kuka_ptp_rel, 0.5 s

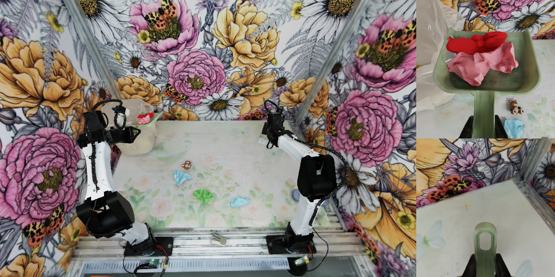R joints 6 110 84 -12 24 17, 542 -314 166, 76 -33 -56, -39 -92 1, 18. L joints 25 88 92 -52 39 17, 400 368 300, 73 -36 -58, -26 -93 24, 19. Camera -125 56 884, 64 -1 -77, -1 -100 0

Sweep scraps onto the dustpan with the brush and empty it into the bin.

R: GRIP(0.0)
L: PTP_REL {A1 -0.24, A2 0.18, A3 0.11, A4 -0.08, A5 0.48, A6 0.16}
L: GRIP(0.0)
